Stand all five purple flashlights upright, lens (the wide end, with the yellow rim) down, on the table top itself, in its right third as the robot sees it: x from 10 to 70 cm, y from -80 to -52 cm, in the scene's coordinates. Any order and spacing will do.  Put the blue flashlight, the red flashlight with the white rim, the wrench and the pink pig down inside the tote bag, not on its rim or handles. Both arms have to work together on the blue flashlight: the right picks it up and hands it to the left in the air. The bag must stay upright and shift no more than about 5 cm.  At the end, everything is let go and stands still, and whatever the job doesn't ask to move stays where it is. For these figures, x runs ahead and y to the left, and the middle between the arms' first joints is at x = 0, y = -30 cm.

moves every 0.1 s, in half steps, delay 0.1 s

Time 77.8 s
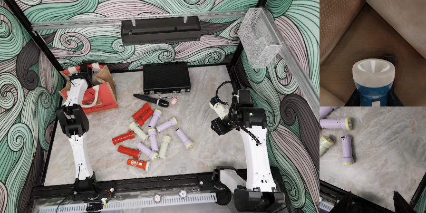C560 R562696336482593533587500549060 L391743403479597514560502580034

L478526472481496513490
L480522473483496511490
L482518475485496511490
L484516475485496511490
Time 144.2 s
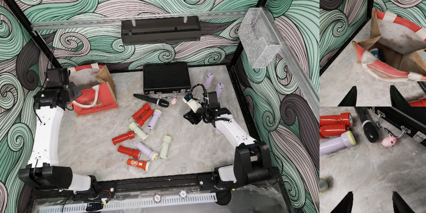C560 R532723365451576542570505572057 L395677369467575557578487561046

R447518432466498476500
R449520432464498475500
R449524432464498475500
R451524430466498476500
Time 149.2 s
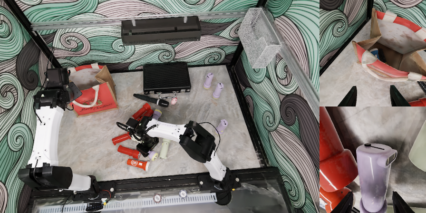C560 R480745320495598480559519579057 L395677369467575557578487561046

R500528496
R502522498
R502516498
R504512498
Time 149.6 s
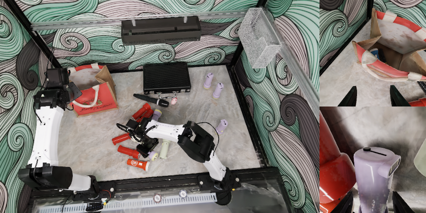C560 R480747320495598480559519579057 L395677369467575557578487561046

R504512498
R504512498
R506512496
R504510498
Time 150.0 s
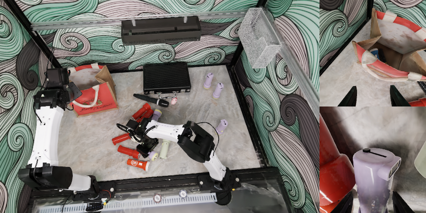C560 R480748320495598480559519579057 L395677369467575557578487561046

R502504500
hold
hold
R500502500500500500495
R500502500500500500495
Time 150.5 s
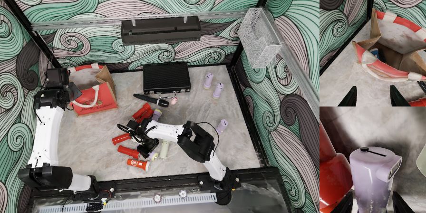C560 R480748320495598480559519579056 L395677369467575557578487561046

R500502500500500500494
R500502500500500500494
R500500500500500500494
R500500498500500500494
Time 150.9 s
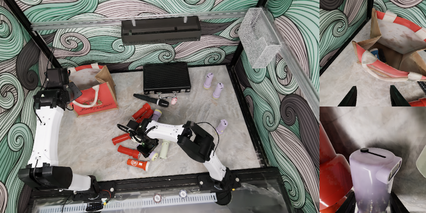C560 R480748320495598480559519579047 L395677369467575557578487561046

R502500498500500500494
R500500500500500500494
R500500500500500500494
R500500500500500500494
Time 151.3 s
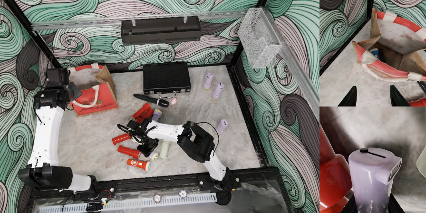C560 R480749320495598480559519579038 L395677369467575557578487561046

R500498500500500500494
R500498500500500500494
R500500500500500500495
R500498500500500500495
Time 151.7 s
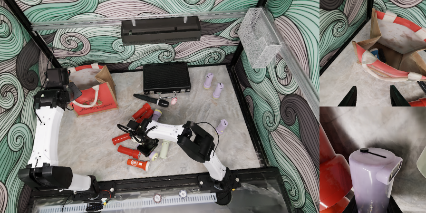C560 R480749320495598480559519579035 L395677369467575557578487561046

R500500500500500500507
hold
hold
hold
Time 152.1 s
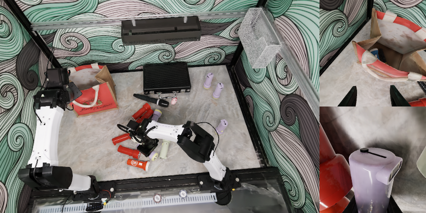C560 R480749320495598480559519579035 L395677369467575557578487561046

R500492504500500500490
R500486506
R497480508
R497474512
R493460520
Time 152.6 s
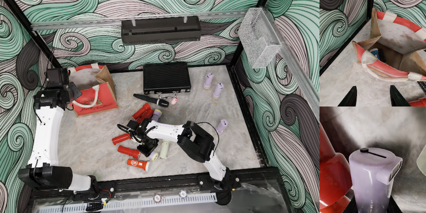C560 R481748319496598480559519579035 L395677369467575557578487561046

R492452524
R498438534504500500490
R507428545506504498490
R524430556514510497490
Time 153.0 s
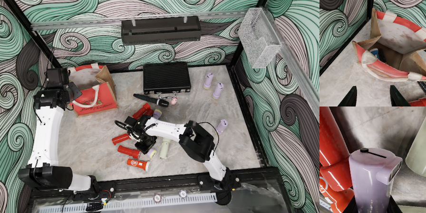C560 R478741322494598481559519578035 L395677369467575557578487561046

R538432565522514496490
R551440572530520494490
R555434580538524499490
R556434586544528501490
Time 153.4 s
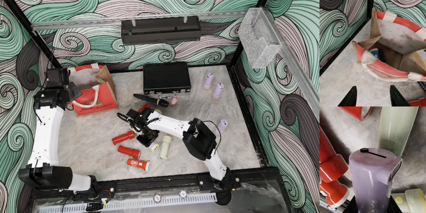C560 R482736330496599488565511575035 L395677369467575557578487561046

R562446589546530501490
R560456590548532501490
R560462592550534501490
R557462596554534504490
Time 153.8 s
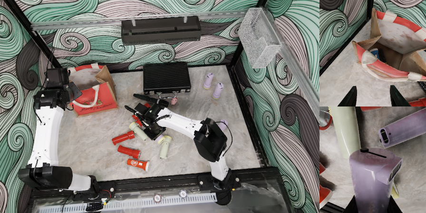C560 R492732340498600505574498567035 L395677369467575557578487561046

R555460598556534504490
R557458600558536506490
R557458602558536506490
R559456602560536506490
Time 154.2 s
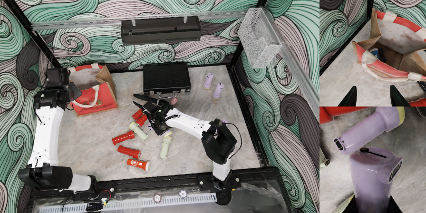C560 R502731349503597524583484553035 L395677369467575557578487561046

R559454602560536506490
R559454602562536506490
R561452603562536506490
R563448603564536506490
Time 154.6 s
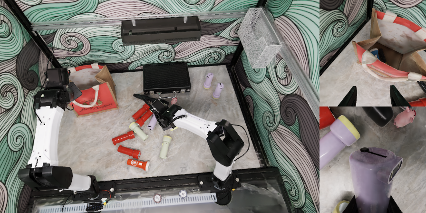C560 R512732360509590542590474536035 L395677369467575557578487561046

R563446601566536507490
R563442601566536507490
R563438601568536507490
R565436601568538507490
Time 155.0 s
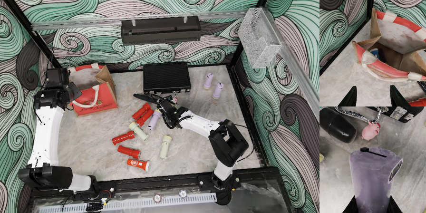C560 R522733370518580558593468516035 L395677369467575557578487561046

R567434599570538507490
R568434595570538507490
R570434593568538507490
R570438591568536505490
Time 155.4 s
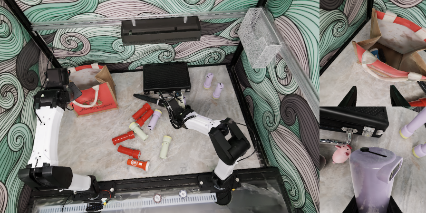C560 R532731380527565571594468494035 L395677369467575557578487561046

R572444589566538503490
R574450585564538500490
R574448581564538500490
R577442578566538503490
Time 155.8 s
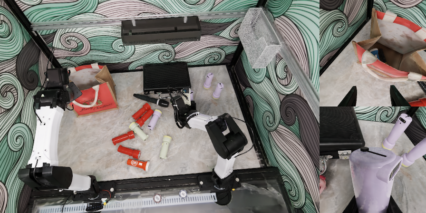C560 R542731391538549579592472473035 L395677369467575557578487561046

R579440574566538503490
R579442570568538503490
R580446566568538503490
R578452562568536503490
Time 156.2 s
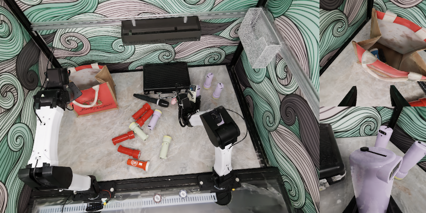C560 R553732401550531581587478455035 L395677369467575557578487561046

R572450557566534505490
R555440546560528506490
R538446533550522505490
R527456522542518505490
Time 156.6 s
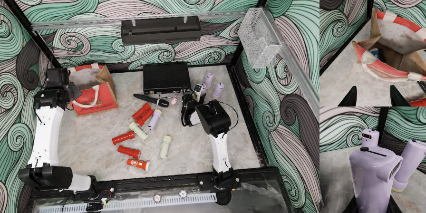C560 R562735408560515579580487442035 L395677369467575557578487561046

R523472516534516504490
R525476510528514504490
R524476506524512504490
R520472505522512506490
